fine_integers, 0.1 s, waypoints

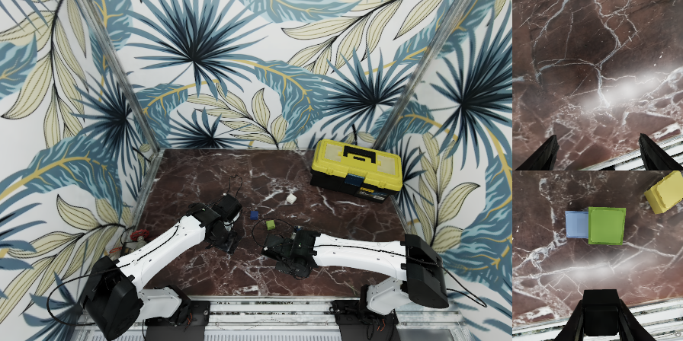R 124 -62 82, 16 0 -99, -23 -97 -3, 31. L 197 164 110, 15 -6 -99, -43 -90 -1, 78. Camera -111 60 885, 63 -1 -78, -1 -100 1
12403,-6172,8158,-30945,3725,-2491,3071,19677,16402,10957,30285,-6899,2423,7799

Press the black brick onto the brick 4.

15215,-11456,10955,-31326,915,-2768,1430,19743,16321,10906,30242,-6818,2383,7838
